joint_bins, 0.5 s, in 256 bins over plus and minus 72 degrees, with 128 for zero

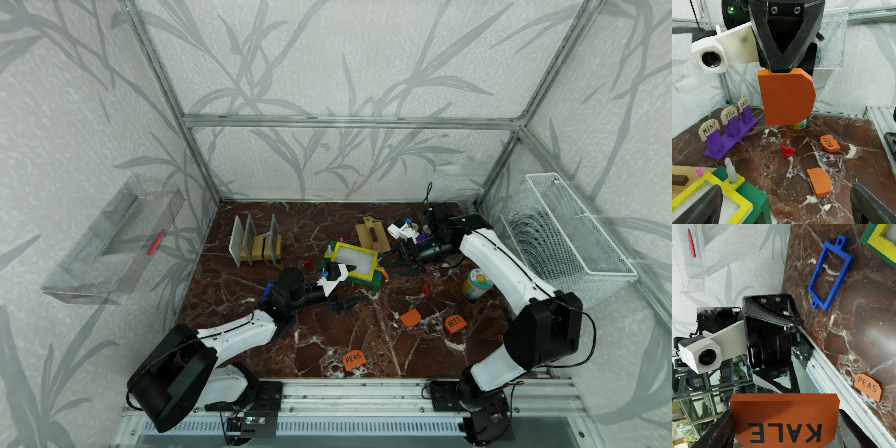R joints 16 93 84 -72 -65 5, 253 -74 267, -18 90 -40, 16 -38 -91, 63. L joints -36 74 27 44 34 5, 230 2 225, 30 -95 -5, -95 -29 -6, 83. Camera -115 62 886, 64 -1 -77, 0 -100 1

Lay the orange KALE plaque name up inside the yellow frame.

151 159 189 109 182 98 62 120 121 149 47 122 192 226
